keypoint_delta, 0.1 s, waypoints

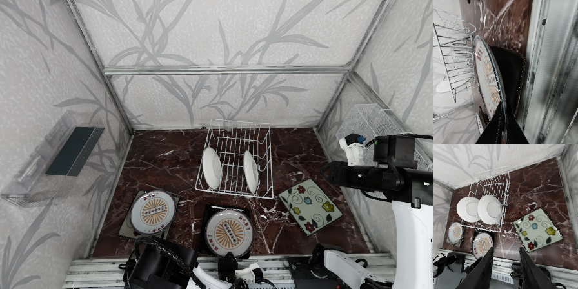R 344 526 326, -26 76 60, 95 32 1, 40. L 46 838 154, 14 61 78, 5 79 -62, 4. Camera 876, 0 77 64, 100 0 0

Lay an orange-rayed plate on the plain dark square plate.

R501501500495497501504500501 L487514504491484515493489507
